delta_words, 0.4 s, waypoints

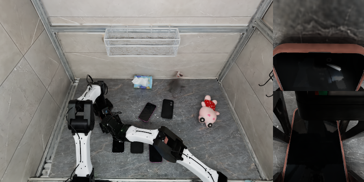R -185 886 485, -44 55 71, 85 1 52, 75. L -216 885 539, 4 100 -8, 85 0 52, 75. Camera 899, 0 77 63, 100 0 0

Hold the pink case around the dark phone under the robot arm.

R right 6 down 28 near 6 tipnear 4 tipleft 6 close 3 L right 10 up 42 away 4 tipaway 2 tipright 3 close 18
